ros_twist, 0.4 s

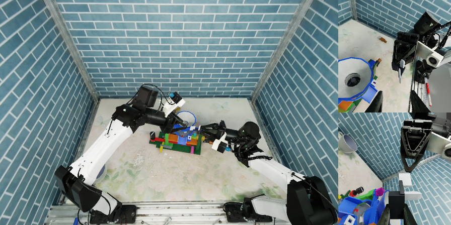R 268 -82 306, 19 98 8, 40 -15 90, 18. L 264 3 357, 8 -88 -47, -90 -27 35, 40. Camera -126 62 903, 64 -1 -77, -1 -100 1

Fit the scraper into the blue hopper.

right_twist: {linear: {x: -0.003, y: 0.001, z: 0.001}, angular: {x: 0.00, y: 0.00, z: 0.00}}
right_gripper: {position: 0.000}
left_twist: {linear: {x: 0.000, y: -0.002, z: -0.001}, angular: {x: 0.00, y: 0.00, z: -0.01}}
left_gripper: {position: 0.039}
